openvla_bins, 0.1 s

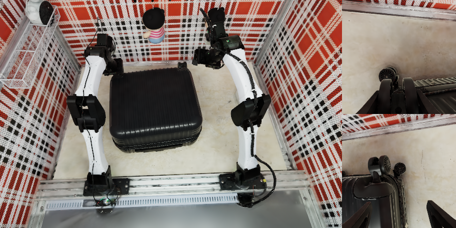R 144 -238 915, -27 3 96, 96 9 27, 79. L -275 -219 992, 4 6 100, 99 -11 -3, 45. Camera 930, -1 -50 -86

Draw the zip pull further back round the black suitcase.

128 128 128 128 128 128 225 141 131 127 126 137 140 2
